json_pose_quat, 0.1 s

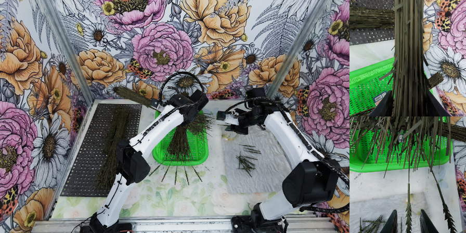R 360 -221 217, 38 39 -84, 92 -17 34, 32. L 429 44 250, 69 37 -62, 72 -42 55, 46. Camera -134 60 865, 65 -5 -76, -6 -100 2
{"right": {"position": [0.360, -0.221, 0.217], "rotation": [0.016, -0.710, -0.643, -0.285], "gripper": 0.032}, "left": {"position": [0.429, 0.044, 0.250], "rotation": [0.062, 0.723, 0.535, 0.433], "gripper": 0.046}}

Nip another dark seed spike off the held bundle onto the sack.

{"right": {"gripper": 0.000}, "left": {"gripper": 0.002}}
